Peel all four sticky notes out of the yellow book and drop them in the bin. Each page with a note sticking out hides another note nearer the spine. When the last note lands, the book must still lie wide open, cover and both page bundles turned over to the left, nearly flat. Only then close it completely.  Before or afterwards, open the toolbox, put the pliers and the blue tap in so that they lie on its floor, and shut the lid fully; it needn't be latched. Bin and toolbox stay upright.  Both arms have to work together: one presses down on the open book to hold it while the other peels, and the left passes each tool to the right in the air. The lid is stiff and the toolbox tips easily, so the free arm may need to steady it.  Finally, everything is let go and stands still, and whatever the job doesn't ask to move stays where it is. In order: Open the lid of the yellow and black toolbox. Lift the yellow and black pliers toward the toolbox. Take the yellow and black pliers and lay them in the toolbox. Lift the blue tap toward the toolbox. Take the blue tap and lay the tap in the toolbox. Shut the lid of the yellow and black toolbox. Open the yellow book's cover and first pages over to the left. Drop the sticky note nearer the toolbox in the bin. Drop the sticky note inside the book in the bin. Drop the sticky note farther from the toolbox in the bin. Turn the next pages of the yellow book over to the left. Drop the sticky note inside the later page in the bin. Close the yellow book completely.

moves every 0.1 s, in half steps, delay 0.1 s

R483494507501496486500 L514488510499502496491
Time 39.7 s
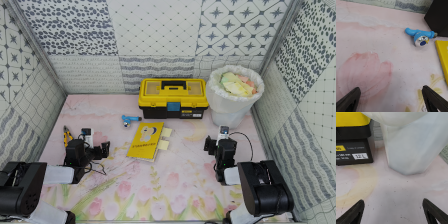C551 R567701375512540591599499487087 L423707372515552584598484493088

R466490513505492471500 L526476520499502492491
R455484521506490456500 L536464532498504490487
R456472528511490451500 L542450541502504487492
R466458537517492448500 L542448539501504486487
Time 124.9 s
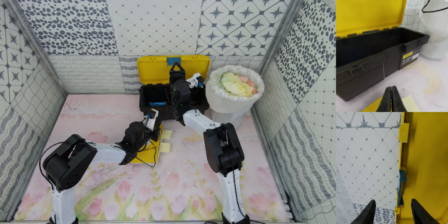C551 R516642433497484599501599516053 L496686391553521582584498446000

R494530499
R494526499
R494520501
R496514501
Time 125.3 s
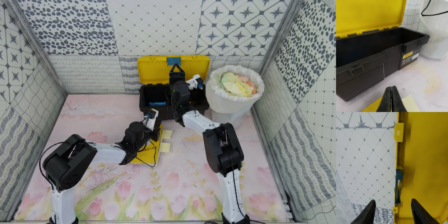C551 R515644433497485599500599515053 L496686391553521582584498446000

R498508502
hold
hold
hold
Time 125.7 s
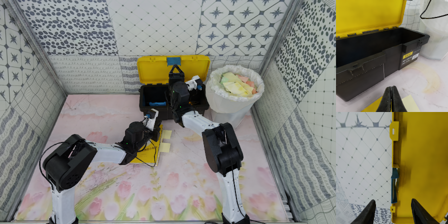C551 R515645433497486599500599514053 L496686391553521582584498446000

hold
R499502516496496499500 L495504519500498502500
R498506533493492495500 L493508540498496502500
R499500547491488496500 L493512558499494504500
R497490551493486495500 L486518566497492505500
R501480551495484497500 L481522563497494507500
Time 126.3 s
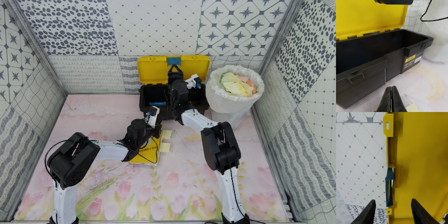C551 R514647437495489599501599511053 L497686397552520583585498448000

R499476549498484498500 L484524554495494507500
R496480531498486500500 L490524543495498507500
R495486517500490500500 L494520536497500505500
R495492505500492500460 L496518521497502505500
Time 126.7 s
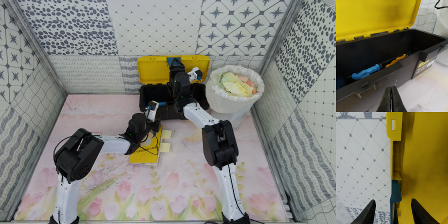C551 R514644444490489599500599511053 L495688405548521585587499451000

R497488505500494500460 L494516511497502505500
R501486504502496500465 L496512503497504505500
R501486504502496500486 L496508503
R503492504500498498494 L496508503
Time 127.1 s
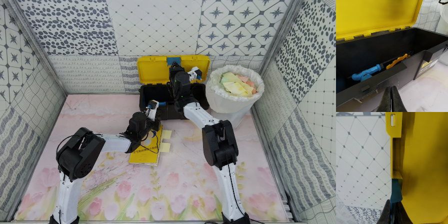C551 R514644444488489599499599511006 L495689407548522585587500451000

R503492504499498496494 L494506503
R503492504499498496494 L496506503
R502492487504498497494 L498504502
R502492469508498499495
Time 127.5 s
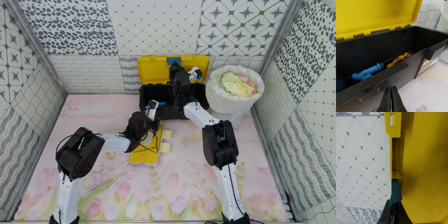C551 R514644444488490599499599510006 L495690407548523585587501450000

R504498455508498499495
R504502444506498499495
R503506442
R505508440
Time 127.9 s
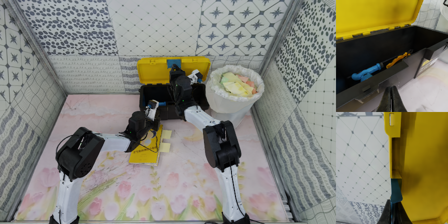C551 R514645439486486598499599514005 L495690407549523584586501450000

R505510440
R505514442
R508518444
R508522444
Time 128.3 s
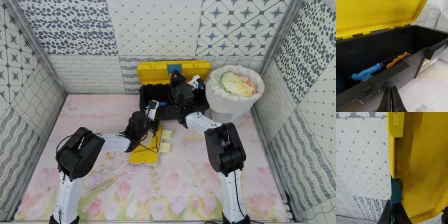C551 R514647432485485598499599515005 L495690407549523584586501450000

R508524444
R508526446496506499495
R508530446496506501495
R507532448
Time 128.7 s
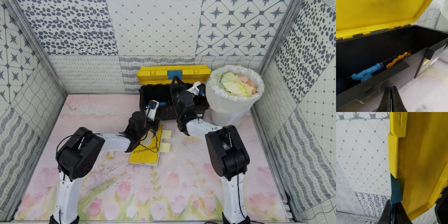C551 R515650424485484598499599516005 L495690407549523584586501450000

R507534448
R505536448
R505540450496504499495
R505544452
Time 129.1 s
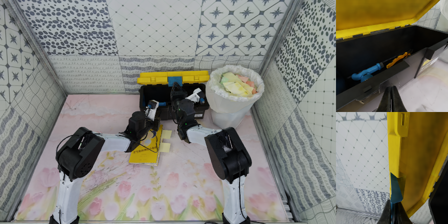C551 R515654418485483597499599517005 L495690407549523584586501450000

R506546454496504499495
R504548455494504499495
R504550458494504499495
R503552463494504499495
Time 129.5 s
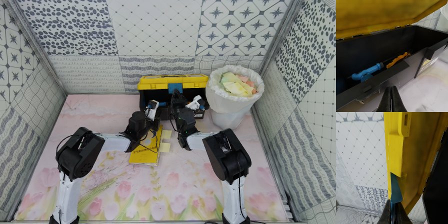C551 R515660413485482597499598518005 L495690407549523584586501450000

R504554465494504499495
R504556467494504499495
R503558471496504499495
R503558475
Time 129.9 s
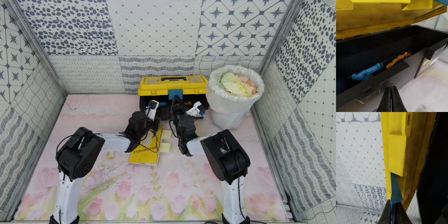C551 R515665408485483597499599517005 L495690407549523584586501450000

R504558477
R504560477494504499495
R504566477494504499495
R502570479492504500495
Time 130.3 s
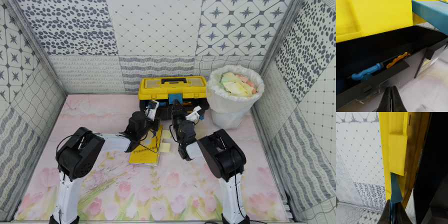C551 R515670406485481597498598519005 L495690407549523584586501450000

R503568481492504500495
R503566483490504500495
R502562487487504498495
R502560489486504499495
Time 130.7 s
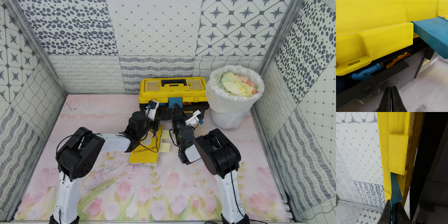C551 R515675404486479597498598521005 L495690407549523584586501450000

R502558491486504499495
R502560491484504499495
R502560491483504497495
R503558493483502497495
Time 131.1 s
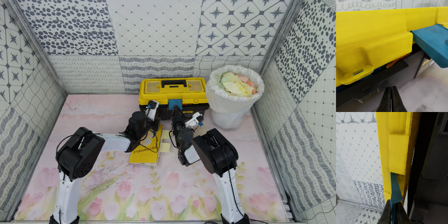C551 R515677404486478597498598522005 L495690407549523584586501450000

R503556495481502497495
R503554495481502497495
R503552495481504497495
R503552495481504497495
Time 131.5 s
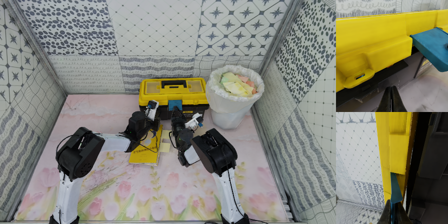C551 R515678404486479597498598521005 L495690407549523584586501450000

R505552495481504497495
R503552495481502497495
R503552495481502497495
R504546497485502497495
R504532499489502496495
R502516502493502497495
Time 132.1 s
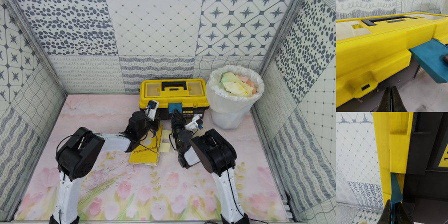C551 R515682403486484598499599516005 L495690407549523584586501450000

R502516502493502497495
R502516502493502497495
R504514501
R502514502
R502514502
R502512500
R502512502
R502512502
R502512502
R502512502
R502512502
R502512502
R502512502496502499535
R502512502496502499535
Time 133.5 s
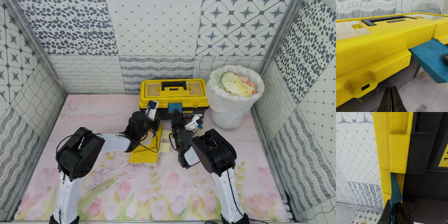C551 R515683403486486598500599515010 L495690407549523584586501450000

R502498500502500500525
R496442499522496510500
R494414499531496515500
R491412498532494516500
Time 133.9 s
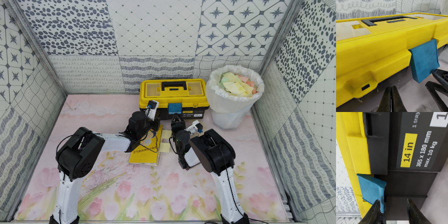C551 R517695403488502599507600499039 L495690407549523584586501450000

R491414498531496515500
R497416482523500514500 L483496475
R502420465515506514500 L468492449500504502500
R505428450504510511500 L453488425499506504500
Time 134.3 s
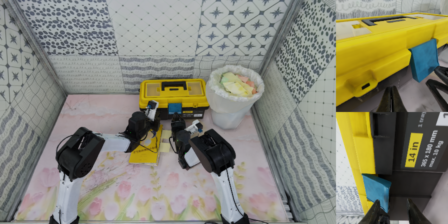C551 R516692402488499599506600502039 L494692406549524584586501450000

R506444458502510510500 L465464445504506501500
R513466451491514508500 L469450467509518504500
R520482441483520505500 L467462478510532512500
R517494436480502502495 L460492473506542521500
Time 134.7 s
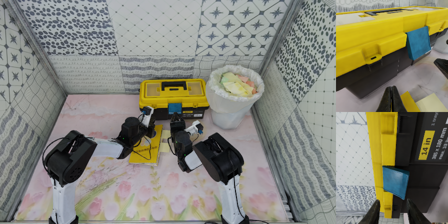C551 R516686395491501600504600499039 L488691398551527582584503446000

R510492445486482501495 L462508470503550528500
R508504456489466498495 L475514466500556531500
R503512461489456496500 L480518461498560533500
R490506459491450498500 L483516463498560533500
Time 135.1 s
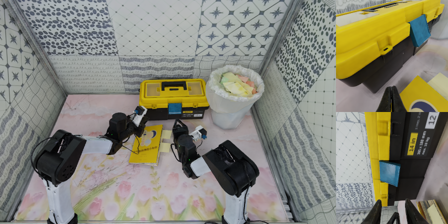C551 R518687386485513598507599488034 L479693398561533572572513432000

R480496457493444497500 L482508469502560530500
R475492454495442497500 L481506475502560530500
R477494451495440497500 L479514475500560531500
R476498449495440495494 L478528480498560531500
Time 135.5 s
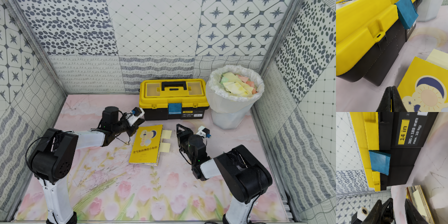C551 R518690381463521590512598482033 L474694399571542557551524418000

R476500448495438495494 L476550478492560532500
R476500446495438495495 L474574478486560533500
R477500443495438495500 L471580477484560534500
R477502441497438493500 L478580480483558530500
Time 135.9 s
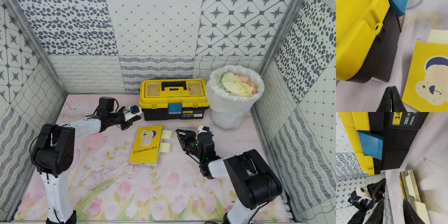C551 R518692375442529576520596479027 L469697404575552541526534410000

R477498443497440494500 L486578478482554526500
R480490459502454498500 L494564467483542517500
R482480469506460499500 L507556460481528510500
R483476475508464500500 L515544459482518501500
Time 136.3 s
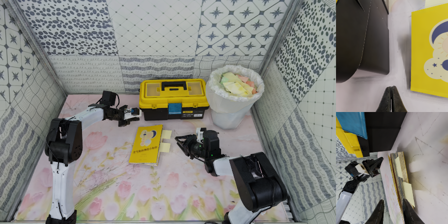C551 R517696368426537557528593476027 L466707408573563525501536407000

R488476480510468500500 L522534474486512499500
R489474486510472500500 L525528479487508496500
R492474489510476500500 L523524481487506496500
R492476489510476500495 L521514480487506496500
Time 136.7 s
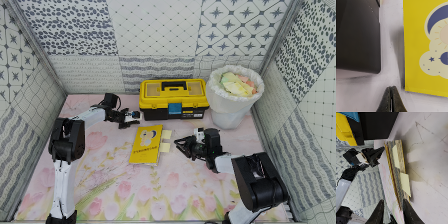C551 R516697364420539545532592477027 L466712407572566521498533406000

R494476489510474500495 L521508482489506496500
R493480485510472500500 L517504481489506496500
R493482485508472500500 L514504477489506496500
R493484485508476500500 L514506475489506496500
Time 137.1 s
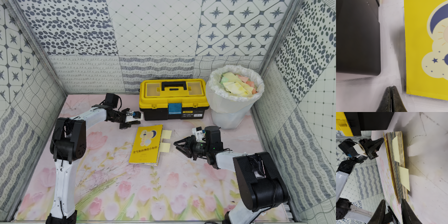C551 R515697362416541536536591479022 L467713408572565521497534406000

R494486491509482502500 L513508473487506496500
R495488497509488502500 L514506475489504496500
R496486503509492504500 L510506480491504496500
R497484507511496504500 L506502489495502497500
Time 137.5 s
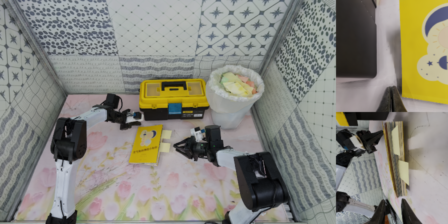C551 R515697360414542529538591481022 L469713406573566518496531405000

R498484511511496504500 L501502494
R498484511511498504500 L499504496
R498486511511498502500 L498504498
R497492507506498501500 L498504498
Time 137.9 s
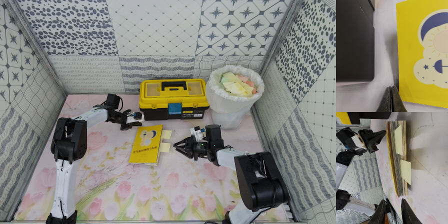C551 R515696360413540529537591483022 L469713405574565517496530405000

R499496504 L498504498
L498504498
hold
R500504500
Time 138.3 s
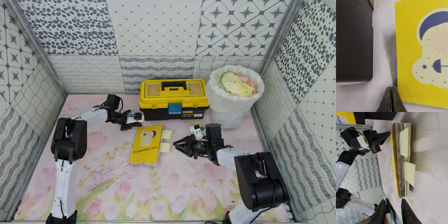C551 R514694361413539529537592486022 L469714404574565516496529404000

R500504500
hold
hold
hold
hold
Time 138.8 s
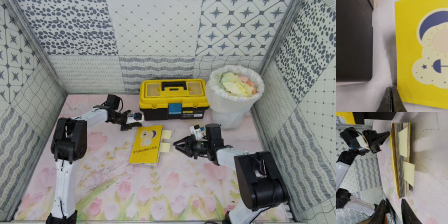C551 R514695361413539529537592486022 L469714404574565516496529404000

L495502507
L490506512
L490512512
L494516509
L488508492502496500500
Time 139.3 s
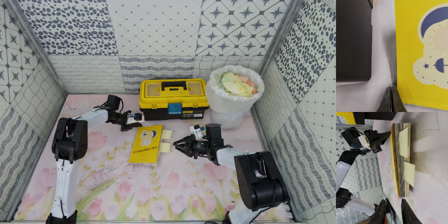C551 R514695361413539529537592486022 L469715404574565516496528404000

L483504473502490500500
L477500453500484500500
L475500444497478505500
L476500448497476505500
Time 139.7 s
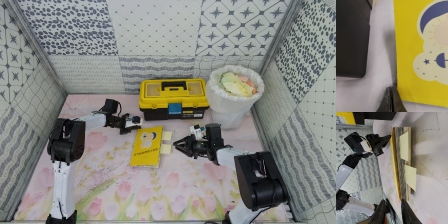C551 R514695361413539529537592486022 L468716400575562520500531405000

L477498455497474507500
L479498461497476507500
L479498465497478507500
L486498478497484507500
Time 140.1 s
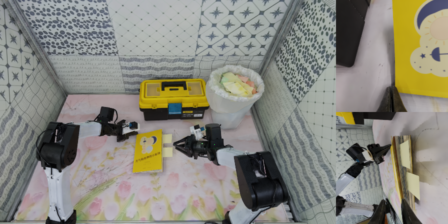C551 R514695361413539529537592486022 L464716392573563527510529405000

L490498490499488506500
L484490470499482506500
L473484444499474506500
L468476425497466507500
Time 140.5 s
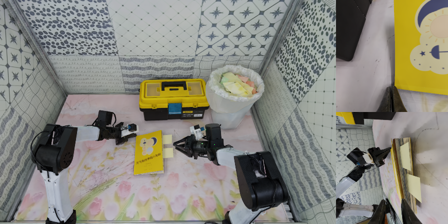C551 R514695361413539529537592486022 L463716388571563532517529406000

L466470427499464506500
L467462441505462505500
L465454454511460504500
L476456480500460500500
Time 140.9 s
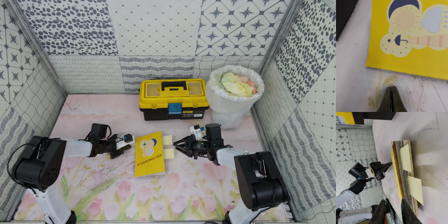C551 R514695361413539529537592486022 L458715371564567538530523407000

L487460505489458496500
R490512500 L491470518479458494500
R477522498 L492478510468458494500
R469530500 L494474509466458492500
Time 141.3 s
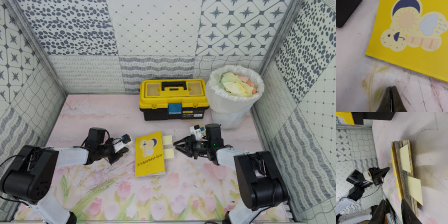C551 R514696361413540529537592485022 L456714366558570542546514412000

R463532497502500502500 L496468509466458492500
R477524496 L496470509477468494500
R489512498 L495472507477470494500
L495474505472468493500
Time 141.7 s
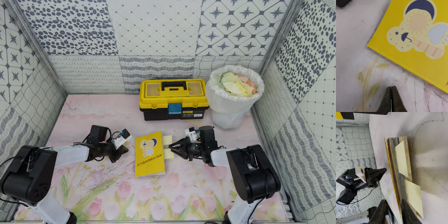C551 R509700361413540528537591485022 L455713365554575537561496421000

L497472505468464492500
R499502496 L497472505466462492500
R499504494 L498476498464462492500
R499504494 L495478497462462493500
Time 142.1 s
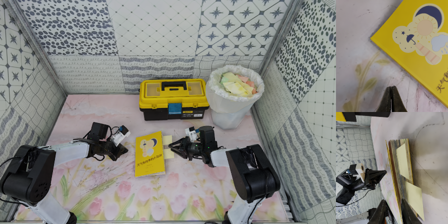C551 R509700362413539529537592486022 L455712364553579532571479433000

R499502494 L497480494460462493500
L497482494460462491500
L499486492458462492500
L498490490455462490500
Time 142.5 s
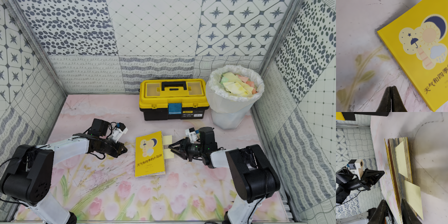C551 R509700361413539529537592486022 L455710363552582526581464453000

L498492490455462490500
L498490490455462490500
L500488490455462490500
L498486490457462488500
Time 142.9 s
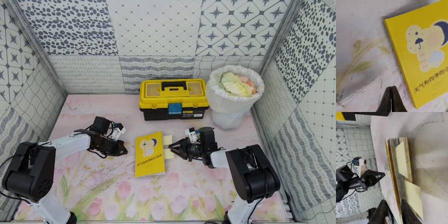C551 R509700361413539529537592486022 L456710360552584516584452477000

L496486491457462488500
L496486491455462488500
L497488496468472492500
L498488500481484495500
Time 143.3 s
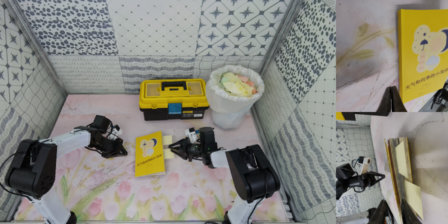C551 R509700361413539529537592486022 L456710358555583508583444503000

L496488503492492500500
L495488507
L494488509
L494488509
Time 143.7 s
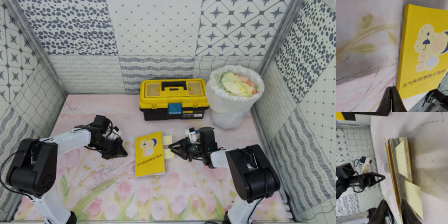C551 R509700361413539529537592486022 L456710357556583505582444511000

L496490509
L495494505
L496498503
hold
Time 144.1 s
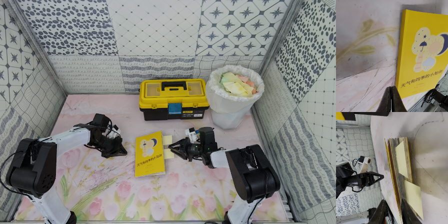C551 R509700361413539529537592486022 L456709358556583505582444511000

hold
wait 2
R483520495500504500500 L520522498502504491500
R465542488500510500500 L539544493503510483500
R468542490500510500500 L541548490503512481500
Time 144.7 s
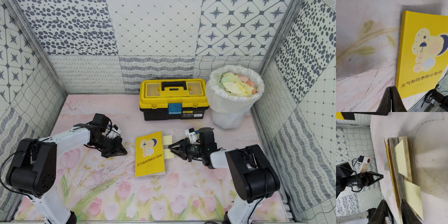C551 R508701360413539529537592486022 L456709359557582506581443511000

R481530506500510502500 L534546486499508486500
R494506523505510503500 L533532492502508489500
R497496527507508503500 L532518496504506491500
R493502520504506501500 L529518493501504494500
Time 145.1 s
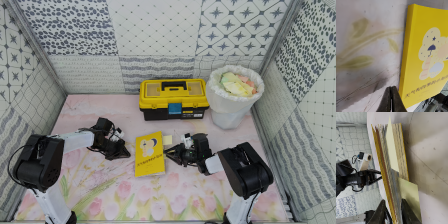C551 R504706357414540531537592484022 L459715359561579505579439509000

R489506518 L526514489499504494500
R483508517 L524512485497502494500
R481506518 L519516484495502495500
R480502522 L515518483495502497500
